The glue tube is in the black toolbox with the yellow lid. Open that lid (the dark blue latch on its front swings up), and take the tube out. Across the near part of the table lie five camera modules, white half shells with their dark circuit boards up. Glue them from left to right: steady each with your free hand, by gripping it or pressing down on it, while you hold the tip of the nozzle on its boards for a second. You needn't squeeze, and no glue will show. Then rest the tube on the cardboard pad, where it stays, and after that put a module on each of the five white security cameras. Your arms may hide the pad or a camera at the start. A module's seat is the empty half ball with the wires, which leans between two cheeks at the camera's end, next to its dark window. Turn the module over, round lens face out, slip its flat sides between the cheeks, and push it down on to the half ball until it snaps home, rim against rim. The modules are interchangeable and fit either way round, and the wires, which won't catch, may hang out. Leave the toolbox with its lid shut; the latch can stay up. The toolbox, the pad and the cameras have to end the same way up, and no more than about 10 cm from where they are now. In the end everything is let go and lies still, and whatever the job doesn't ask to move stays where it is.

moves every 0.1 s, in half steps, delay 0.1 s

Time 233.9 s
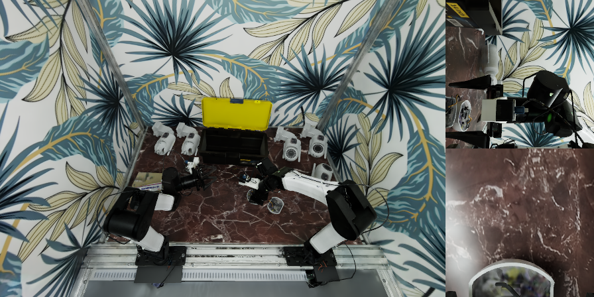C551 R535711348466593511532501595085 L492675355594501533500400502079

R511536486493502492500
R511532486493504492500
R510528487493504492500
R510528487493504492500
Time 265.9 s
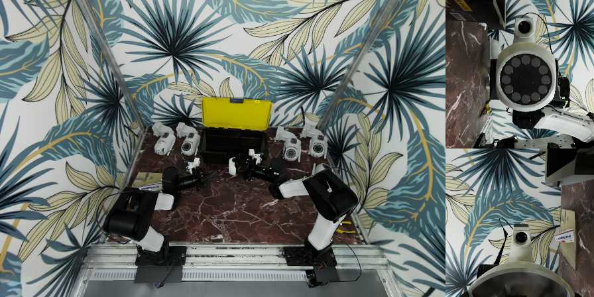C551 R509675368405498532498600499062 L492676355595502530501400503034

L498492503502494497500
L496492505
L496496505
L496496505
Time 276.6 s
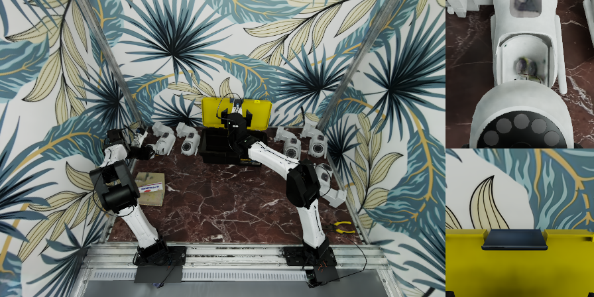C551 R515643423508509599600501492088 L402694399526576559595489472062

L506498499
L504498501
hold
hold
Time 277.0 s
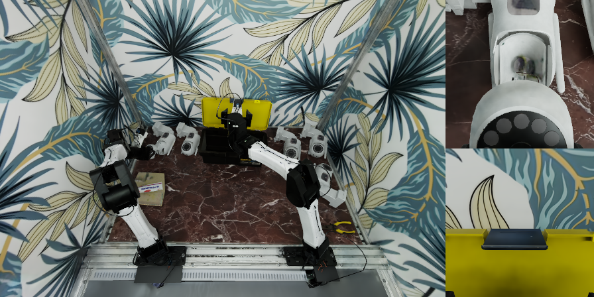C551 R515643423508509599600501492088 L402694398527576559595488471062

hold
hold
hold
R503502520 L503514510503500502490
R504506541498498499500 L505530516506500502490
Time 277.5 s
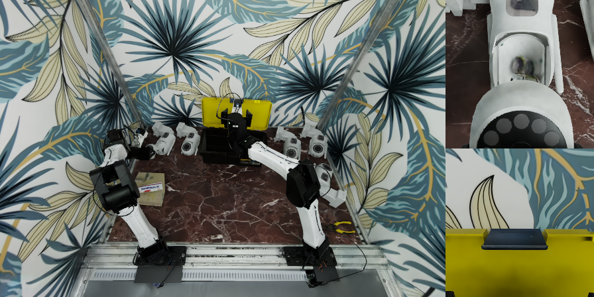C551 R515642423508509599600501492088 L402694398527576559595488471062

R507508558 L510548517
R509522564 L513568512
R515534564494500495500 L518566513497500498490
R510534560492500494500 L521556516496500499490
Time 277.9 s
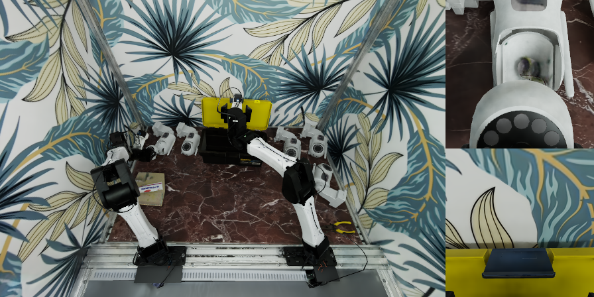C551 R515640430507507599600503492088 L402700400527575560595489472062

R508526556495500496500 L519534524
R508518556 L517520528
R508518539 L513510532
R508522526 L508502536
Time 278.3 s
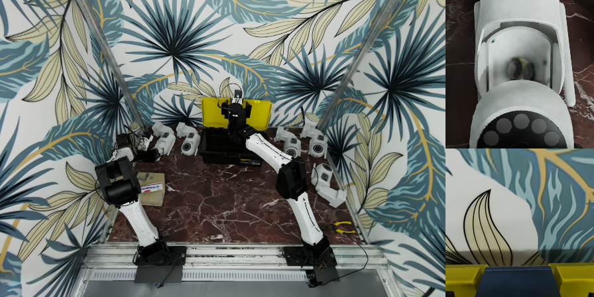C551 R516640438508507599600504492088 L406705403529575559595486471062

R508526513495500496500 L504494538
R504522511 L504494535
R504520511 L502500524
R504522511 L502504517496498502490
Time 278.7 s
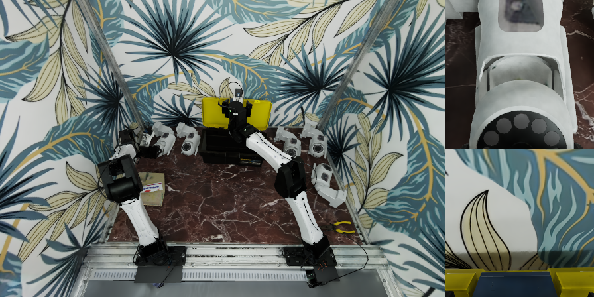C551 R516641439508508599600503492088 L407703409529574560595487470062

R504520511 L503506512495498504490
R504516508 L504506515495498504490
R504508505 L506506512495498504490
L506506512
